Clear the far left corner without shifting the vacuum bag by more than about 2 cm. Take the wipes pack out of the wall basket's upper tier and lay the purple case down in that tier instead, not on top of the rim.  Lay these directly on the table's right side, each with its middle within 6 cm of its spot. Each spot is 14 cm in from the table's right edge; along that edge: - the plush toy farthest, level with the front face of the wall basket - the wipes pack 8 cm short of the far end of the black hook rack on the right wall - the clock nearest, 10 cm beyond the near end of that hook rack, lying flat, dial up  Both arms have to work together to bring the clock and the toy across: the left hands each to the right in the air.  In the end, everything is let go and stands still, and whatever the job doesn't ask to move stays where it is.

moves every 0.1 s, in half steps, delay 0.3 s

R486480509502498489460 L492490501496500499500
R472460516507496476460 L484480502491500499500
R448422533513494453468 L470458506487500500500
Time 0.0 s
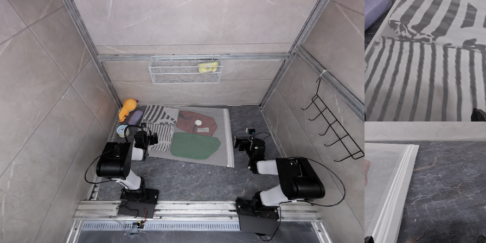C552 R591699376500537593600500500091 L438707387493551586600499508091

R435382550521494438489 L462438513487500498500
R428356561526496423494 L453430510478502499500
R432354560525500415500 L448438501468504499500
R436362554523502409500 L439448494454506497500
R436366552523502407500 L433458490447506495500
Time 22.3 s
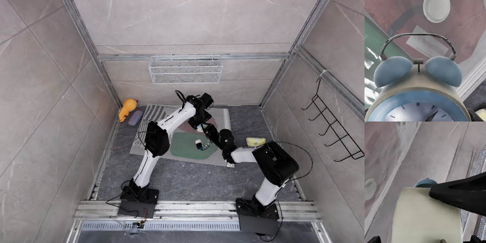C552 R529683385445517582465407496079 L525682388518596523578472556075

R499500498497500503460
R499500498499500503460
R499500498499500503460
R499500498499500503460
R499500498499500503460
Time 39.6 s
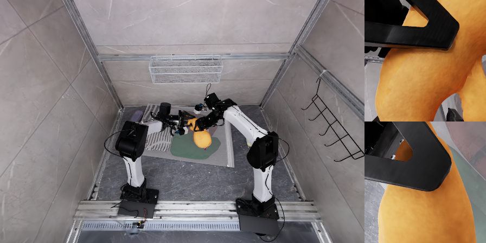C552 R519677374449586506574540554057 L514673389599515506486597480047

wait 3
L483496495
L467492490
L442488484
L421476479499500498500
R512492517501512504490 L408476490492492494500
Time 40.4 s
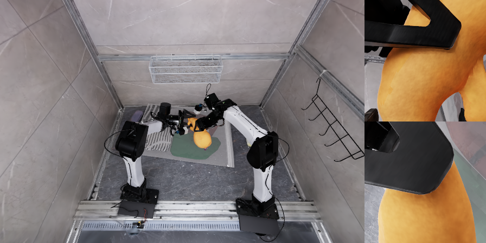C552 R519677374450586506574540554057 L514674389599516506486597479069

R523488534501524510490 L403484500482484491500
R541482562503544522490 L407502520469474490500
R559476590502560531490 L413508537459466487500
R571472611506574540490 L417504546456460484500
R571466624508580546490 L415504553456456484500
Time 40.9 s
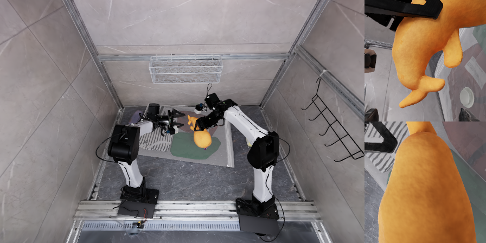C552 R520677376449585508576541550057 L497673390597516516489596473069

R575468622508582548490 L410508557454452484500
R579466623511582549490 L404512559454450484500
R590470623512582551490 L401518556452450485500
R600470622513582550490 L398524553450450486500
R612474620515584550490 L394530548450448486500
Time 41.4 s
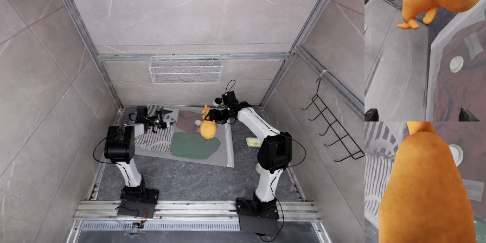C552 R537676394444575535582556511057 L479675399591515538507585448069

R619476617517586547490 L392532544448448484500
R630482611517588547490 L391532540446448485500
R639488606518588545490 L388532537446448485500
R649504600516588545490 L387530533448448484500
R656522594513590544490 L385532528448448484500
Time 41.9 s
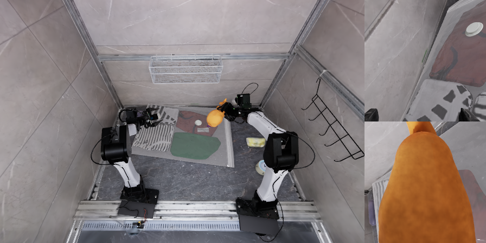C552 R559677412453561564561575473057 L459679407577523560533566433069

R661544584510590545490 L385536521446448485500
R664558574508590546490 L385538517446448485500
R666562563510592545490 L386540508445448483500
R669562553511592543490 L388544501445448483500
R659568544512586540490 L390546494445448483500
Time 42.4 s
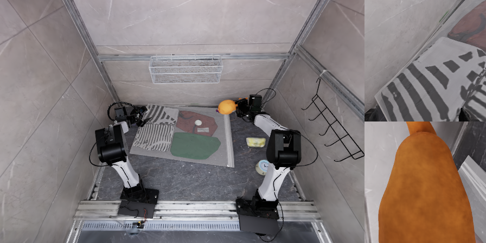C552 R589679428483549586516587454057 L434683413554539575563541433069

R649570539513580536490 L390544490445448483500
R616570534514564527490 L393544485445448483500
R585568530515548518490 L393546480445448483500
R553562524516532509490 L416560496452454485500
R535558522514522504490 L436576512457460487500
